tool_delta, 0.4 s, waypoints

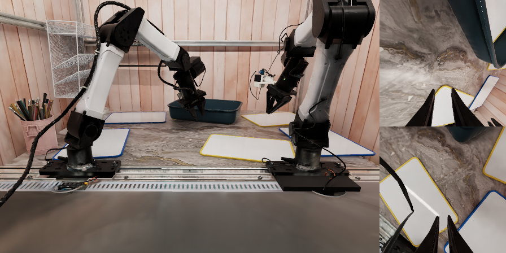R 290 195 840, -30 91 28, 76 5 65, 17. L 36 240 941, 35 91 22, 82 -41 40, 32. Camera 314, 0 29 96, 100 0 0

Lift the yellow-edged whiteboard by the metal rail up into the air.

R394482517504482581483 L395449510511470569499
